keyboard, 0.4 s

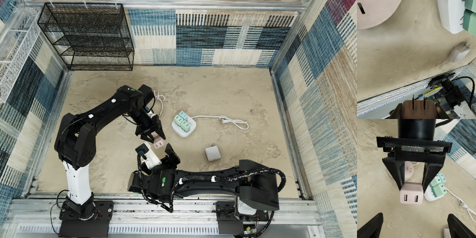R -65 777 285, -8 46 89, 82 -47 31, 80. L -76 822 356, 52 75 -41, 85 -45 28, 39. Camera 938, 1 88 48, 100 -1 0

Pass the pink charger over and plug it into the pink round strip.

L> f1 x39
